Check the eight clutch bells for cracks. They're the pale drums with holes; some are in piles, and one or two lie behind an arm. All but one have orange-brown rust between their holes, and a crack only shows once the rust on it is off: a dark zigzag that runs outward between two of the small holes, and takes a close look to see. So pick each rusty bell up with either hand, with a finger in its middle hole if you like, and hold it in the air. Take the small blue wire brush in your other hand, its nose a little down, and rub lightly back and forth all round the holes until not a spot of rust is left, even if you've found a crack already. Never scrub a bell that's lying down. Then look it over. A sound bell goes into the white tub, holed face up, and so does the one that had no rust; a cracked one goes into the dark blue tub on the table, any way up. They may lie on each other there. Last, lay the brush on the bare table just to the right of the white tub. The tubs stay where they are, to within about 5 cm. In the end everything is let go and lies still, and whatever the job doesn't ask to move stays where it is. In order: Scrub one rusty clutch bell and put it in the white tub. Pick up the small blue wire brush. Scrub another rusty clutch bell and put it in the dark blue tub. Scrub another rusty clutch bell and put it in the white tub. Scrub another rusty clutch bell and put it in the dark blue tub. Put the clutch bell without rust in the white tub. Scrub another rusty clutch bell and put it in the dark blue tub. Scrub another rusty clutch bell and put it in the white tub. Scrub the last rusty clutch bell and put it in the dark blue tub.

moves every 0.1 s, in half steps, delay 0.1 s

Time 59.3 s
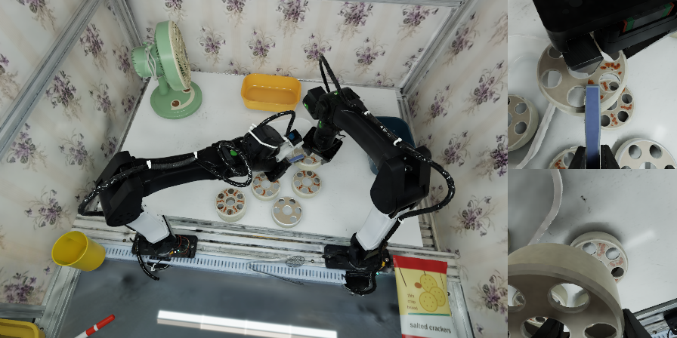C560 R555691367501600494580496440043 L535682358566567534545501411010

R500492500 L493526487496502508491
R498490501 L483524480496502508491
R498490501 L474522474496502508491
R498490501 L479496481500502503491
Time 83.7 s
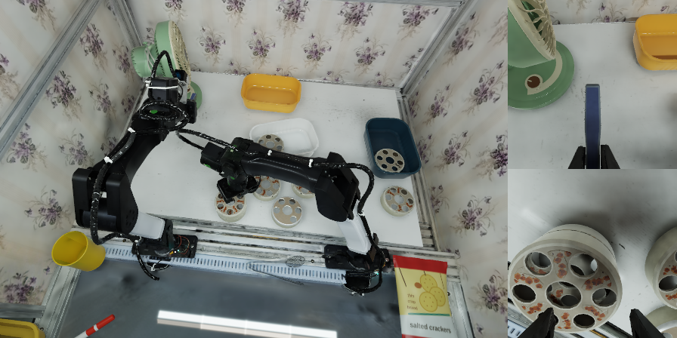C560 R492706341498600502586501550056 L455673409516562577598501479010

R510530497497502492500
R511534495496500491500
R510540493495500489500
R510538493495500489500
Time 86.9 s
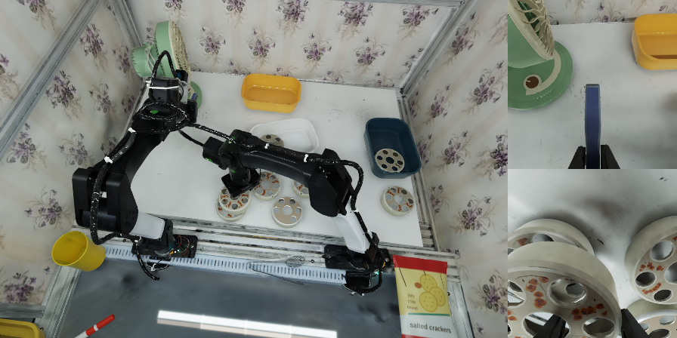C560 R500705345508600496585495552040 L457673408517562576597501477010

R635414578507460513490 L630506407500544500491
R627422574508456514490 L632506403500546500491
R621428573508452514490 L630512404498546501491
R620432571508450511490 L631518401497546502491
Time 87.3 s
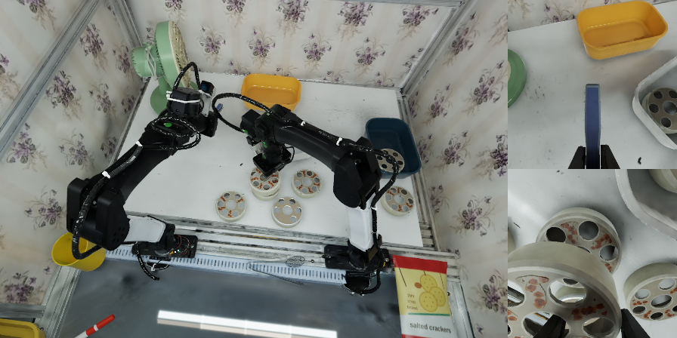C560 R523700359509599495578496562040 L479672395535561571589501455010

R619434570510450510490 L628518400497546502491
R616434565510450510490 L626516402498544501491
R601436551509454509490 L623514404498544501491
R584436541509458509490 L622514410498542501491
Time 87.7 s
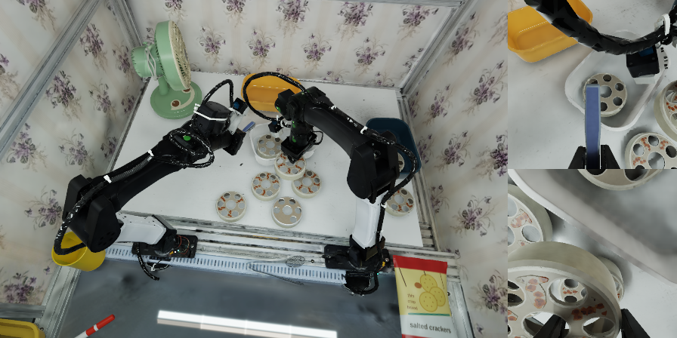C560 R544698372508600495567499574040 L502674378553562558573501431010

R553434529511466509490 L606514428500534500491
R531436519511472509490 L595504444500530497491
R510444507511480509490 L570488467504520492491
R502448499509488509490 L554480479506514491491
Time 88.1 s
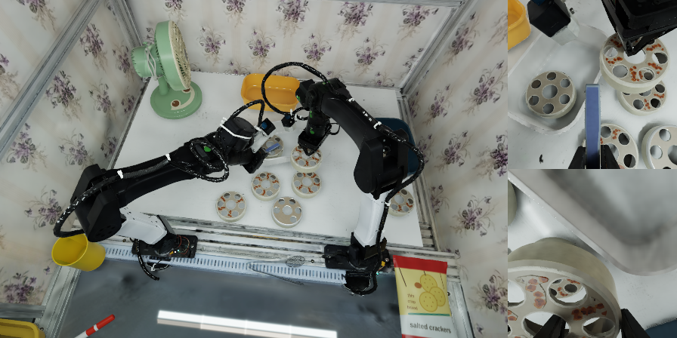C560 R554696378507600496557499582040 L518679364562566544557501418010

R498452497509492509490 L533480491504508492491
R498452497509496509490 L522484496504504495491
R499452498509496509490 L514486499504502495491
R499452498510498507490 L512488499504502495491
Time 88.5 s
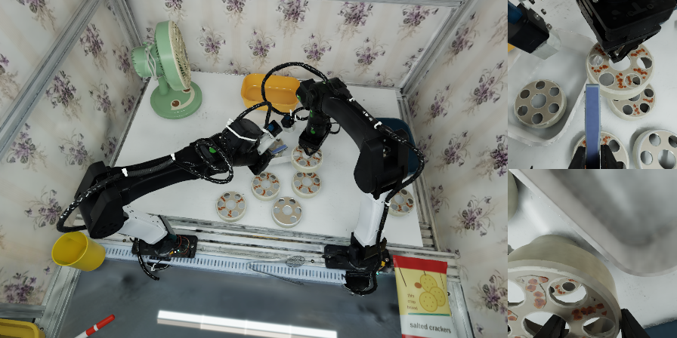C560 R554695378507600496554499584040 L522677363564564542554501416010

R498454497509498509490 L513490498
R498462497507500507490 L512490499
R498476497504500505490 L509492499
R497492500 L507494500
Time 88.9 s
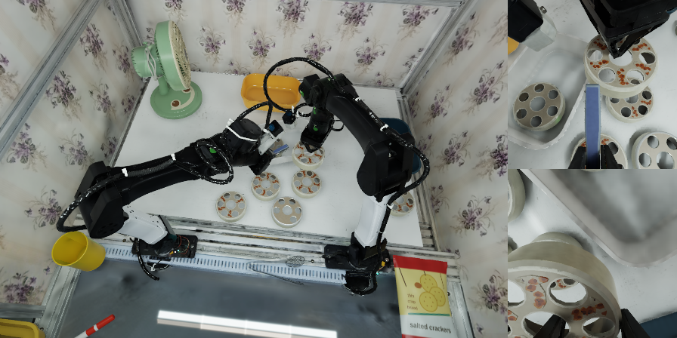C560 R554690377505600500553498585040 L523677363565563542553501415010

R497504500 L504496499
R497506502
R498506504
R498506504
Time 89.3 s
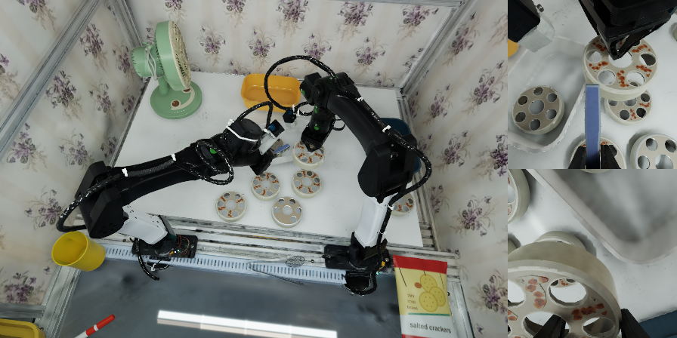C560 R554688377504600500553498585040 L523676362566562542553501415010

R498506504
R498506504500498500490 L525504531497496502491
R496506505500496500490 L553510563496494505491
R496506505500492500490 L576510561496498505491
R496506505500492500490 L578512543498502504491
R496506505500492500490 L553512516497504502491
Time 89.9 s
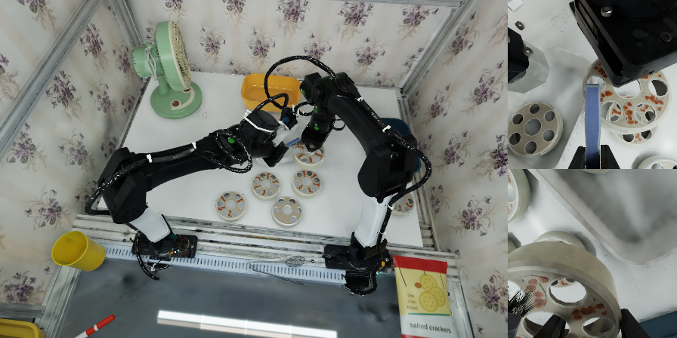C560 R554688377504600500552498585040 L534677370565564542553501415010

R496506505500494500490 L533510501
R495506504 L515528494495504506491
R495506504 L506544495494502509491
R495506504 L502544506494500509491
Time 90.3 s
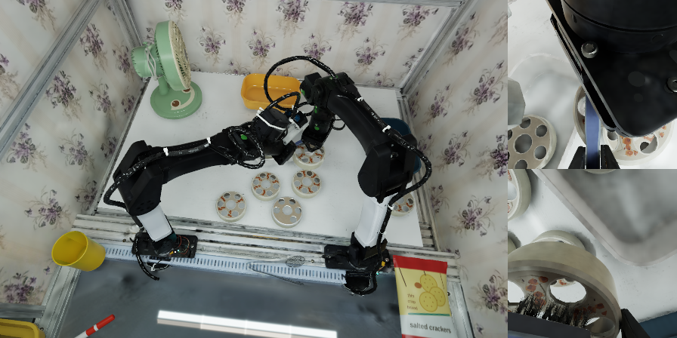C560 R554688377504600500550498587040 L540680371565565540552501414010

R498506504 L497536510494498509491
R498502504 L491532511494496509491
L487528512494496509491
L482504503498498504491
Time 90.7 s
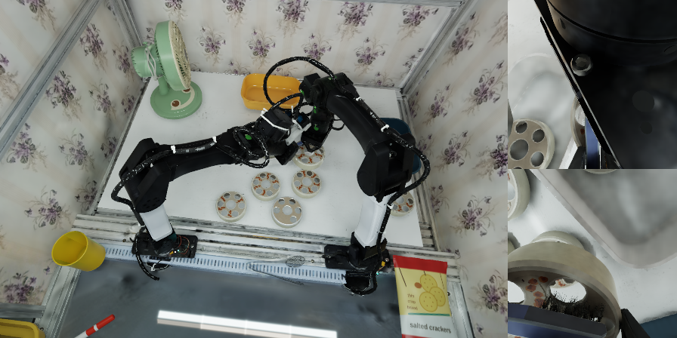C560 R554689377504600500549498587040 L542681373565565540552501414010

L479482495500498500491
L481490487498500501491
L480498480498502504491
L482518486496500508491
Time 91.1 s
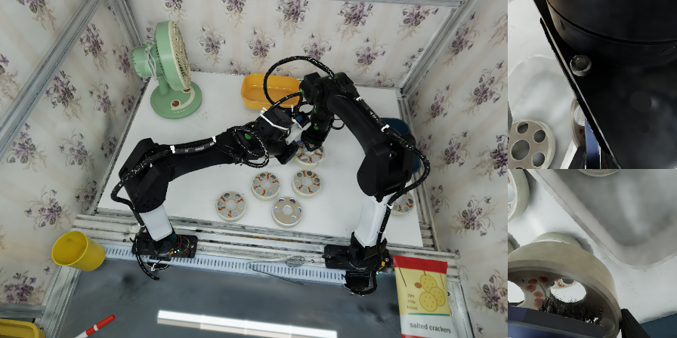C560 R554689378504600501549498587040 L541681373565565540552501415010

L482536496493500510491
L480536502493498510491
L479534508493496510491
L483510500496498505491
L484486494500500500491
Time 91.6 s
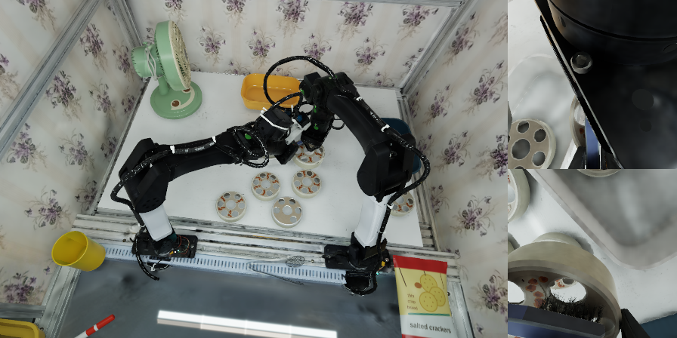C560 R554689378503600501549498587040 L541681373564565540552501415010

L483494487
L483502480498502504491
L483520487495500506491
L482538496493498510491
L481536504493498510491
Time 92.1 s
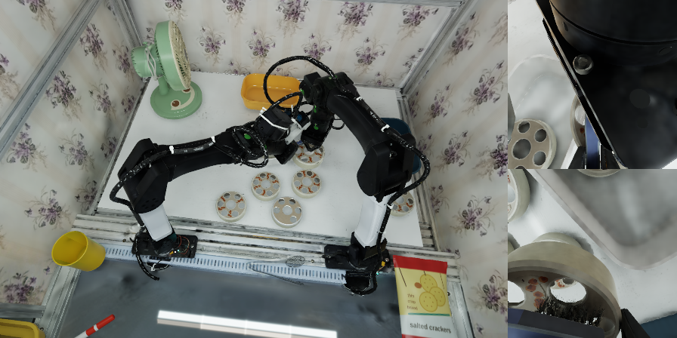C560 R554689378503600501549498587040 L541680373565565540552501415010

L480536510493496510491
L481526504495498506491
L480514502496498505491
L478494501498498501491
L480474497502498499491
